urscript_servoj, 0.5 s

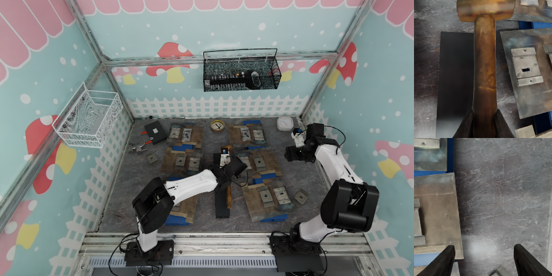R joints -13 90 70 -47 -7 -14, 363 -373 139, 40 1 -92, 2 -100 0, 67. L joints -58 108 79 -30 -23 -49, 307 -47 110, 58 -18 -79, -7 -98 17, 23. Camera -94 45 906, 61 0 -80, -3 -100 -2
servoj([-0.2294, 1.5779, 1.2284, -0.8177, -0.1135, -0.2366]) # right
rq_move(73) # right
servoj([-1.0078, 1.8827, 1.3728, -0.5205, -0.4057, -0.8558]) # left
rq_move(193) # left

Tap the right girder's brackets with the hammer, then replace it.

rq_move(74) # right
servoj([-1.0164, 1.8561, 1.3376, -0.5868, -0.4854, -0.8651]) # left
rq_move(255) # left
